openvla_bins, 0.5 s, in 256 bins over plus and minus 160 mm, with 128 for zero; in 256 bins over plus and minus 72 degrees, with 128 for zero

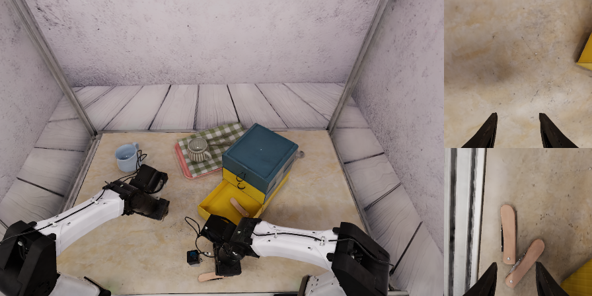R -7 358 777, -28 65 71, -12 -76 64, 43. L -217 216 877, 15 39 91, 95 20 -24, 45. Camera 890, -1 -66 -75

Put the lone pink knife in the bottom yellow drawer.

128 128 128 128 128 128 119 128 128 128 128 128 128 123
